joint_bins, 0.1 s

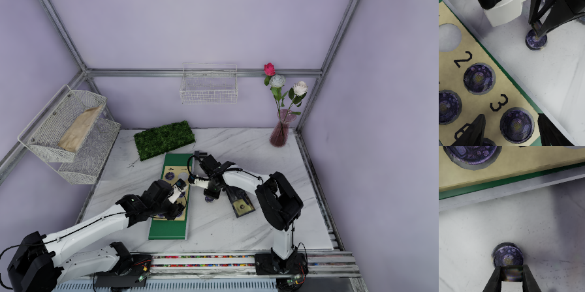R joints 41 107 73 -39 -9 -34, 286 -17 53, 10 31 -95, 97 -25 3, 22. L joints -42 64 37 -30 -1 0, 212 113 101, 42 -37 -83, -67 -74 -1, 57. Camera -126 -59 897, 63 -1 -77, -1 -100 0

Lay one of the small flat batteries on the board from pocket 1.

128 129 128 128 128 128 45 128 128 128 128 128 128 156
